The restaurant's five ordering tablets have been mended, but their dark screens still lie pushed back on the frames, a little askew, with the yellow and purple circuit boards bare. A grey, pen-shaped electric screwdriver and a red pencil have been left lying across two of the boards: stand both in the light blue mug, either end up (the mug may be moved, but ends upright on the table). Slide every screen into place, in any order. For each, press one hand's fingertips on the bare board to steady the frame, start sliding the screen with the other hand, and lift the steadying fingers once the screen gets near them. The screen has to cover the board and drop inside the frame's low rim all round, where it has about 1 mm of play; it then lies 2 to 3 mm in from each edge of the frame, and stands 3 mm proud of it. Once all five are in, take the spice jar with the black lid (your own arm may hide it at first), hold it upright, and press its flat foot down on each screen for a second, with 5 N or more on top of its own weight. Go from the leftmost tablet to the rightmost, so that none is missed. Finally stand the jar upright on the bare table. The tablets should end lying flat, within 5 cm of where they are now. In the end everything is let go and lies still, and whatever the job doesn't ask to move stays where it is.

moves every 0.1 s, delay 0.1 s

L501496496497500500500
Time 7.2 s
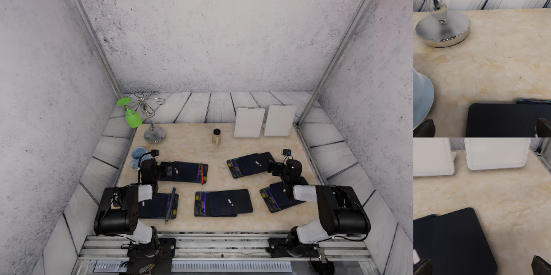C550 R595704377509547588600499490091 L433705380502550587600500497091

L503492492494501500500
L507487481488501501500
L511481474484502501500
L515484465479502502493
L515494456473502502493
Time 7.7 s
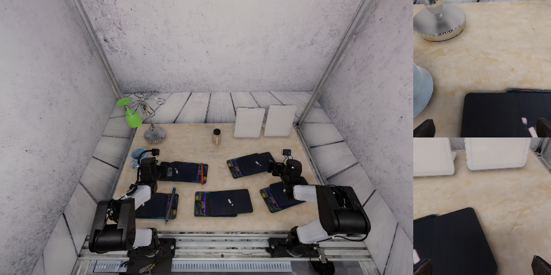C550 R595704377509547588600499490091 L435700375504557582600500495090

L510507461475501502495
L508511457473500502478
L509510453472500502479
L508503462478499502488
L509499460479499502478
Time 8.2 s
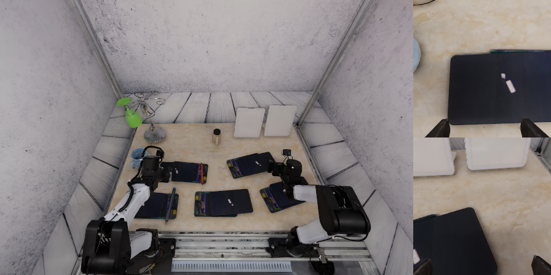C550 R595704377509547588600499490091 L440699364505576564600501491064

L509501456477499502479
L507501463480499502488
L507500460480499502493
L508503456478498502493
L507501463481499502500
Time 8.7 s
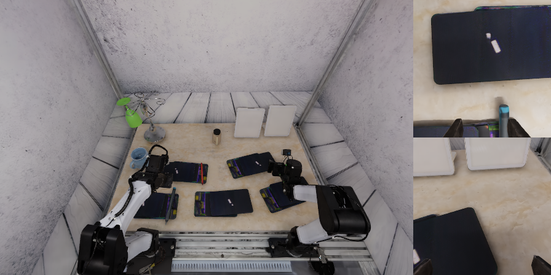C550 R595704377509547588600499490091 L445700350504591542599501488038

L507504462480498502500
L505508462479498502500
L505509465480498502500
L504511469482499502500
L504510475484499502500
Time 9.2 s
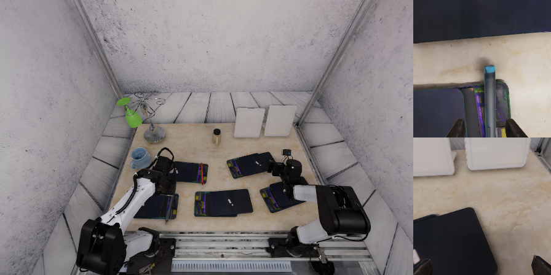C550 R595704377509547588600499490091 L449703338502598520599501486036

L504510479486499501500
L504509482488499501500
L503506485490498500500
L502506487491499500500
L501507489491499500500
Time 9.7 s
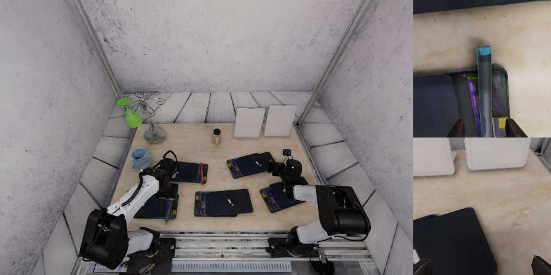C550 R595704377509547588600499490091 L450707334499600508599502485036

L501507489491499500500
L501508490491499500500
L501506491492499500500
L501504491493499500500
L501501492495499499500
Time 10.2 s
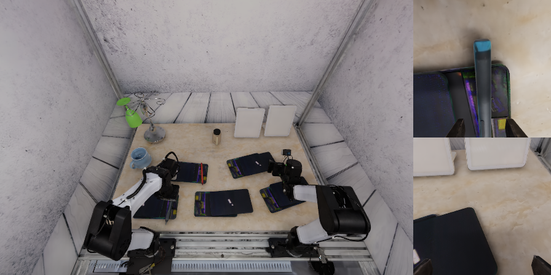C550 R595704377509547588600499490091 L450710332499600502599502485036

L501499493496499499500
L501498493496499499500
L501498493496499500500
L500498494497499500500
L500498494497499500500
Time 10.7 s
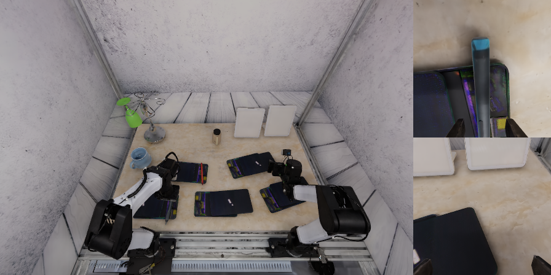C550 R595704377509547588600499490091 L450711332499600500599501485036

L500498496
L500498498
hold
hold
hold
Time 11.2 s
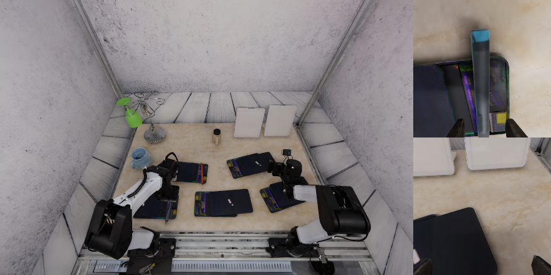C550 R595704377509547588600499490091 L450710330499600497599501486036

hold
L500506506
L501511510500498500500
L501511510
L502511512
L501510512503499499500
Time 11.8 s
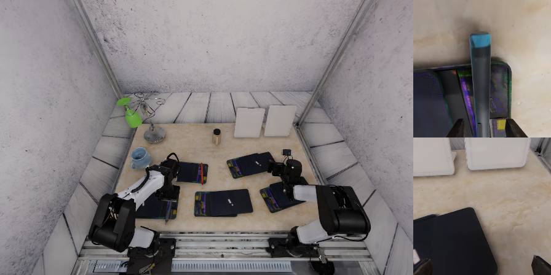C550 R595704377509547588600499490091 L450713331498600495599501487036

L501512511503499499500
L500511509
L499511506
L498512502
L498512500
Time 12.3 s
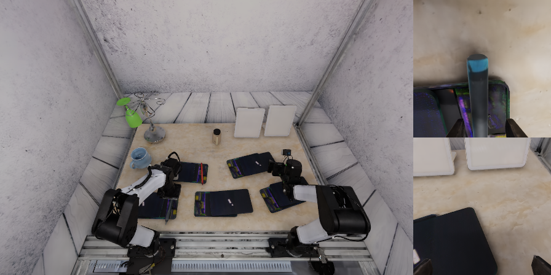C550 R595704377509547588600499490091 L451716335499600497599501487036

L497512498
L497513499
L497511498
L497509498
L498506498
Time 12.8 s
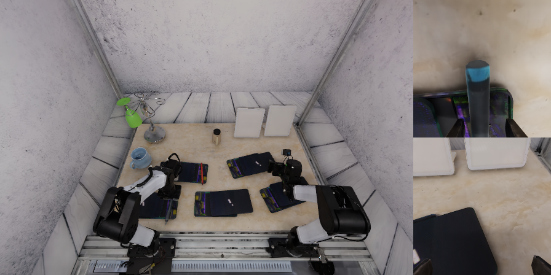C550 R595704377509547588600499490091 L451718335499600498599500487036

L498506498
L497506497
L497505498
L498502499
hold
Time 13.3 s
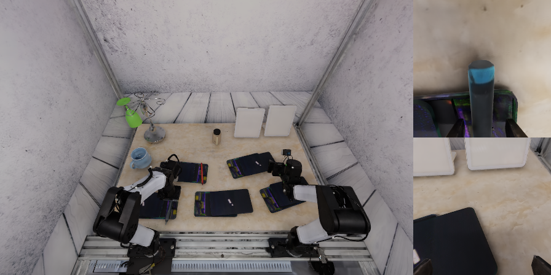C550 R595704377509547588600499490091 L451719334499600498599500488036

L500500500500500500464
L500500499500500500464
L500500499500500500484
L500500499500500500486
L500500499500500500486
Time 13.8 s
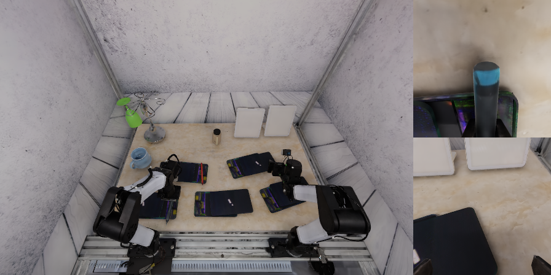C550 R595704377509547588600499490091 L451720335499600498599500488015

L500500500500500500486
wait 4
L500491500
L500482500
L500469500
L500456503
L497441509509498501490
L492432509515496502490
L483428513520494503490
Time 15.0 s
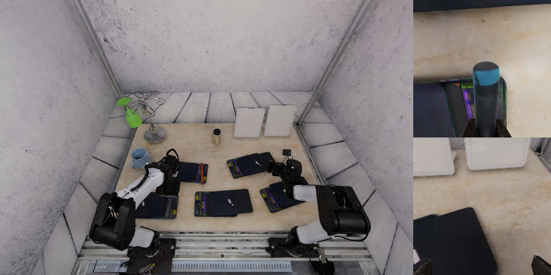C550 R595704377509547588600499490091 L451710336500600500599500488015

L476427519522492505490
L468432528523491506490
L464437534523491507490
L460441540525492507490
L459443546526493507490
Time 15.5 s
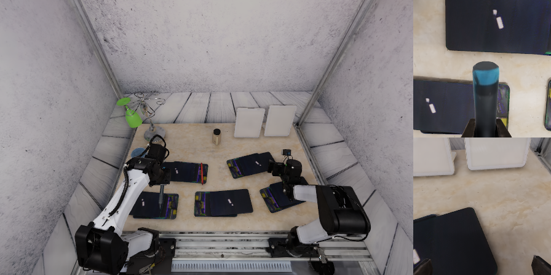C550 R595704377509547588600499490091 L444686344498597526600502499015

L462449546526495506490
L466454546525497506490
L469458545524498506490
L479464537520499505490
L479465540520499505490
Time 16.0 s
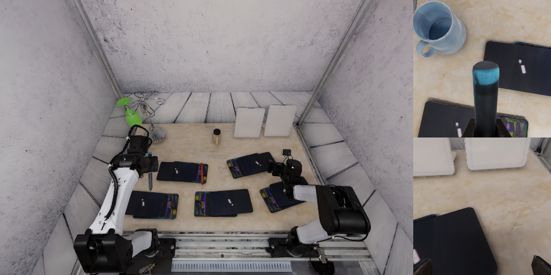C550 R595704377509547588600499490091 L430673356491588546599505510015

L477465543521499505490
L471463548524498505490
L477465541521499504490
L478464542522499504490
L476465544523499504490
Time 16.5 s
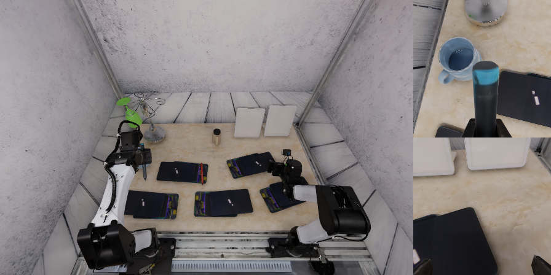C550 R595704377509547588600499490091 L420669367485579559598507516015

L471464549525498504490
L476466542522499504490
L477468542522499505490
L476468544523499505490
L470469547525498506490
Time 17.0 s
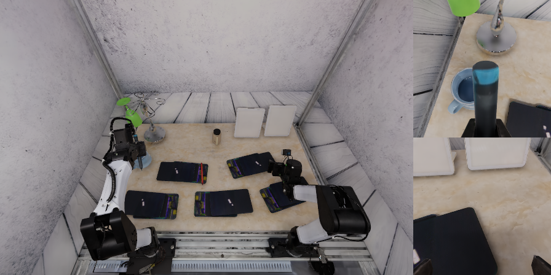C550 R595704377509547588600499490091 L412666379481568571598504522015

L475473539522498505490
L477474538521499505490
L479474536521499505490
L478474536521499505490
L480476532519498505490
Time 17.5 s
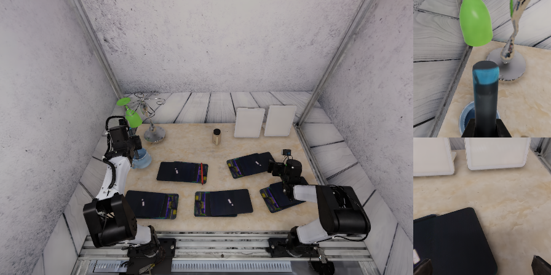C550 R595704377509547588600499490091 L404665389477557579597503526015

L484475527518499504490
L487475523517499504490
L488476519515499504490
L490478517514499503490
L490479516513499503490
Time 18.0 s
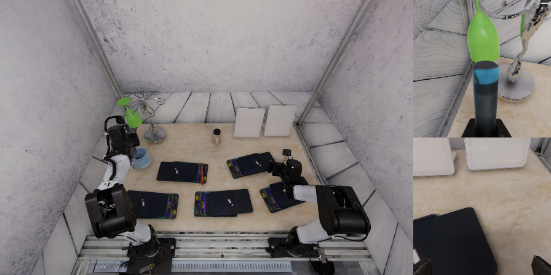C550 R595704377509547588600499490091 L398665397474547584596502528015

L491480516512499503490
L491481515512499503490
L492481514511499502490
L493480512511499502490
L495480510510500502490
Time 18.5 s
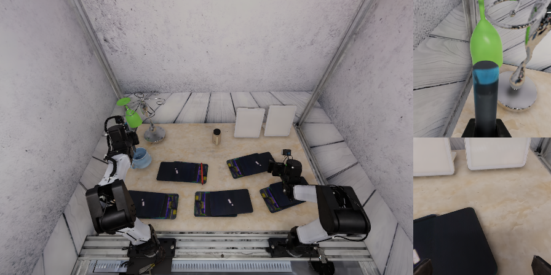C550 R595704377509547588600499490091 L396666400473543586596501530015

L496480508509500502490
L497481507508500502490
L497482507508500502490
L497482507508500502490
L497483506507500502490
